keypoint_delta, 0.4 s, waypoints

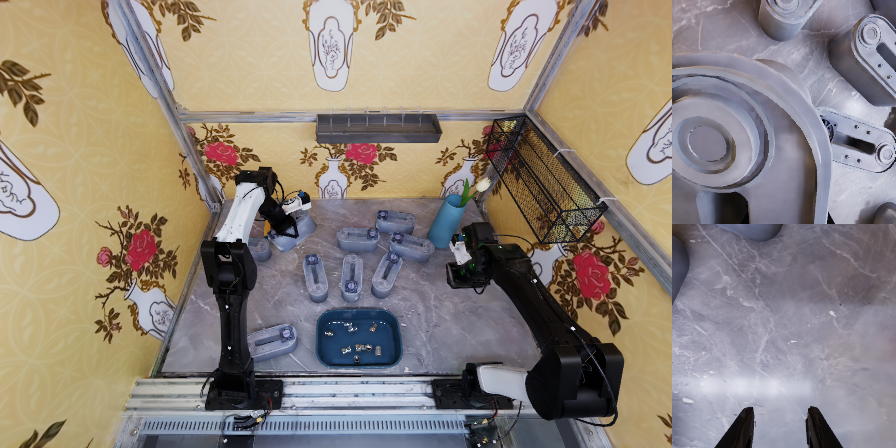R 341 737 402, 0 96 30, 100 -1 4, 34. L -148 715 568, 43 90 1, 51 -24 -82, 24. Camera 886, -1 76 64, 100 1 0

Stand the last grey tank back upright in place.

R500500500496500500505500500 L547571533404533526442511492
